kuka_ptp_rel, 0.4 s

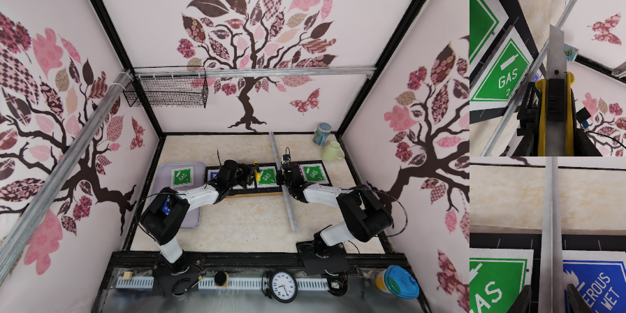R joints 21 83 30 15 17 14, 360 -216 76, 81 0 -59, -1 -100 -2, 37. L joints -43 99 53 26 15 -105, 332 -68 156, 49 -80 -35, 45 -11 88, 40. Camera -148 54 902, 61 -4 -79, -10 -99 -3

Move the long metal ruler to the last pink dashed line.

R: PTP_REL {A1 0.31, A2 1.89, A3 -0.88, A4 2.79, A5 0.37, A6 -0.26}
R: GRIP(23.7)
L: PTP_REL {A1 0.02, A2 -0.08, A3 0.08, A4 -0.29, A5 0.12, A6 0.05}
L: GRIP(0.0)
